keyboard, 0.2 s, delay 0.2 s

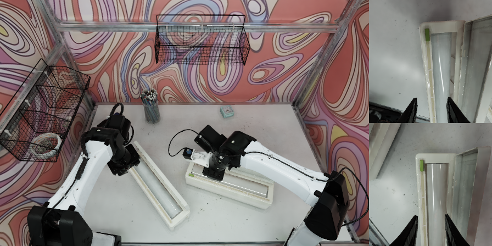R 93 716 370, -15 96 24, 33 -18 93, 36. L -202 716 381, 8 98 16, 80 -16 57, 38. Camera 880, 0 77 64, 100 0 0

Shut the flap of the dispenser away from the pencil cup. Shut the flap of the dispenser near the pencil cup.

R> d21 r12 w1 k2 j2 z11 L> d24 r9 w1 i4 q1 j2 z14
